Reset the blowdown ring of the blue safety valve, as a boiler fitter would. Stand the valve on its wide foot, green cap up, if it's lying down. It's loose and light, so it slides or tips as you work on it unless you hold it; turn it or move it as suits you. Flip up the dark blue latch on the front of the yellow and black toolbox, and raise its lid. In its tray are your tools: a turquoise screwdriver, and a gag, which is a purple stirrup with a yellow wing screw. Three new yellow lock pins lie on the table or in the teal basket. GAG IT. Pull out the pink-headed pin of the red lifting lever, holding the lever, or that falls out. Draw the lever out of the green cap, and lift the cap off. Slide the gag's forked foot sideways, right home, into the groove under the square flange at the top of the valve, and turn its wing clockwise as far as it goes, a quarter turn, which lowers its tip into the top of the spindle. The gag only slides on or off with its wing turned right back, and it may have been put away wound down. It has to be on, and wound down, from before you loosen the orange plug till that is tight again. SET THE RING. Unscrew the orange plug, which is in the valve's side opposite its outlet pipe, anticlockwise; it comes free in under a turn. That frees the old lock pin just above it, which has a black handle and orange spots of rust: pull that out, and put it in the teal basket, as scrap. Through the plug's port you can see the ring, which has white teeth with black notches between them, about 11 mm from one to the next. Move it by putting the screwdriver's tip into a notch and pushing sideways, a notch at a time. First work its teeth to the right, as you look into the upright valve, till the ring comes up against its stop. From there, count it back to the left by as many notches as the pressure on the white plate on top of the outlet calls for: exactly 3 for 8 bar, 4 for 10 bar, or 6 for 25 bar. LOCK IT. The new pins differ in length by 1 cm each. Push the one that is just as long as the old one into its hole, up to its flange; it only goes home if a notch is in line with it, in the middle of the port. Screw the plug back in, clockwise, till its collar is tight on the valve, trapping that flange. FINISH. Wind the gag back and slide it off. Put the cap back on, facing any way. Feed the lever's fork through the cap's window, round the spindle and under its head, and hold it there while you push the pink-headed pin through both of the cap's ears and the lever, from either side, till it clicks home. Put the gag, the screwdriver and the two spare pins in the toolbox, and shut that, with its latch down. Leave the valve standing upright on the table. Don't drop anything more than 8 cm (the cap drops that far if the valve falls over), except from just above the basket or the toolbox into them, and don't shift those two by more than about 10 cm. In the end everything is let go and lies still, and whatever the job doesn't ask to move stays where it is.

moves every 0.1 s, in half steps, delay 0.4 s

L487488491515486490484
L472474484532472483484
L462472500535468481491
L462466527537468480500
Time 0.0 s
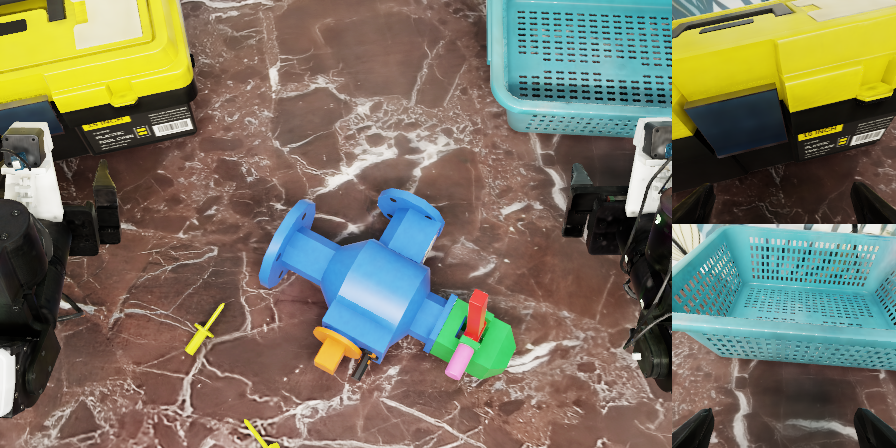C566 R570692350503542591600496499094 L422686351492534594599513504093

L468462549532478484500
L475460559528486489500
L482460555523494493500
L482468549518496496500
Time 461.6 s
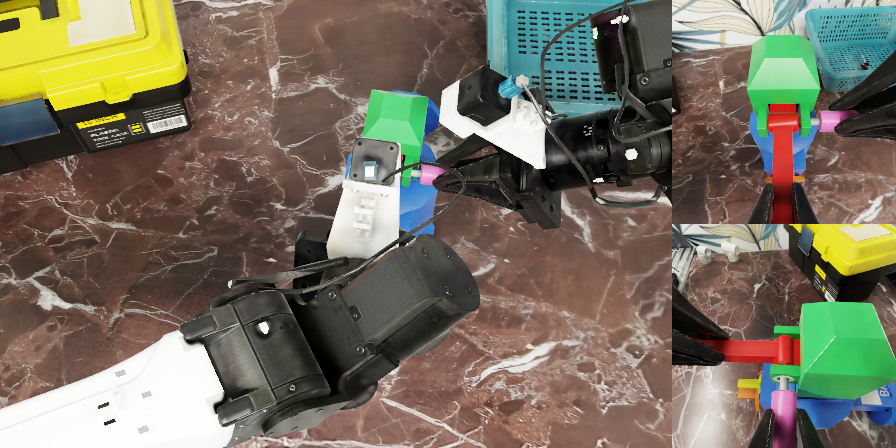C566 R517658331416553511514501599015 L503658321519558579598497479013

R502508504498500496500 L521502498502480504490
R502508504 L520504499503486501490
R503508501 L517504498502492499490
R503508501 L516504497
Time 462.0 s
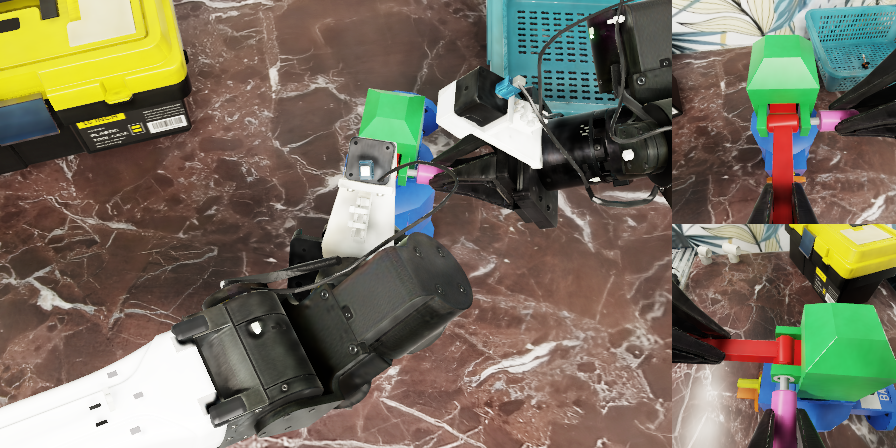C566 R516658331416552511513500599015 L503658321517558580598498480013

R503508501 L514504497
R503508501 L515504499
R503508501 L515504499
R504508500 L515504499
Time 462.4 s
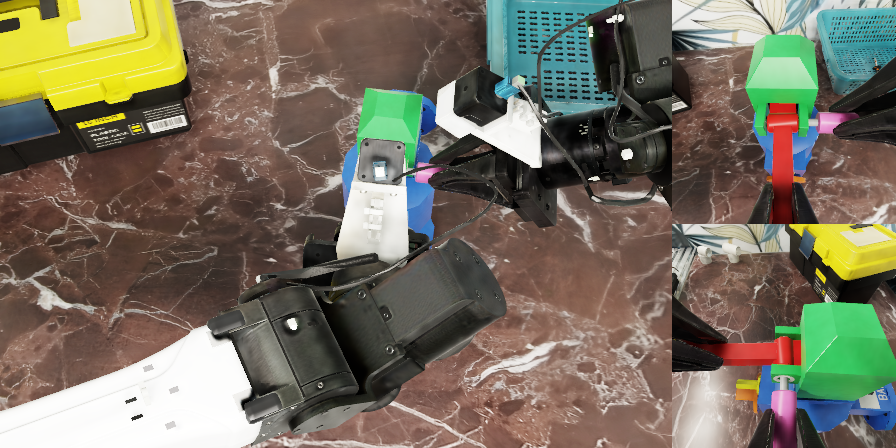C566 R516658332415552511513499599015 L503658321511558581599500487013

R504508500 L514504497
R504508498 L512504497
R504506498 L510504497
R504506498 L510502497
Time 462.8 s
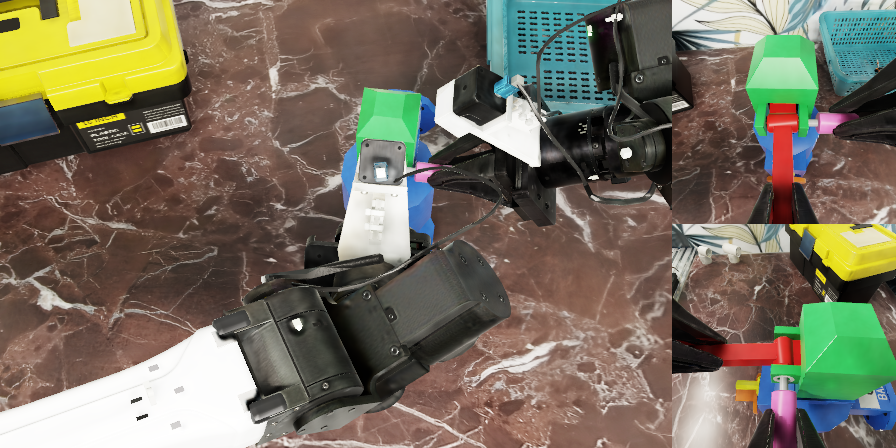C566 R516658332415552511512499599015 L504658321510557581599500488013

R504506498 L510502497
R504506498 L510502497
R504506498 L508502498
R504506498 L508502498
R502506499 L506500499
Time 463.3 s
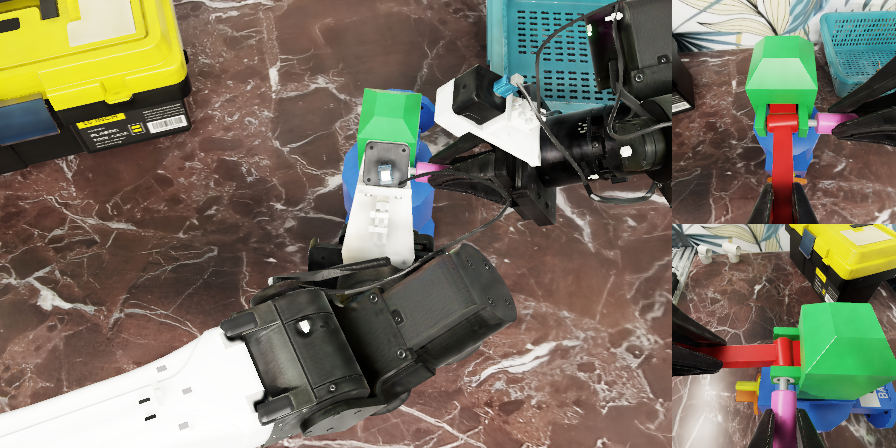C566 R516658332416553511513499599015 L504658321509557582599501489013

R502506499 L505500497
R502506499 L504500498
R501506497
R502506499
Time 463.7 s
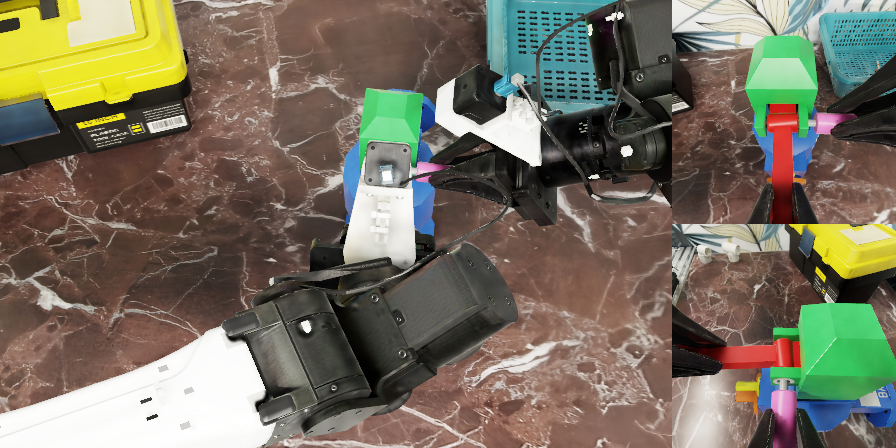C566 R516658332416553511513499599015 L504658321509557582599500489013

R499502498500500500500 L505500497498502496490
R496498497 L510500497497504495490
R497492499502498504500 L508498498497498490490
R495488498503498505500 L512494497496494482490
R495488498503498505500 L513496500495494485490
R495488498503498505500 L512496503496496487490
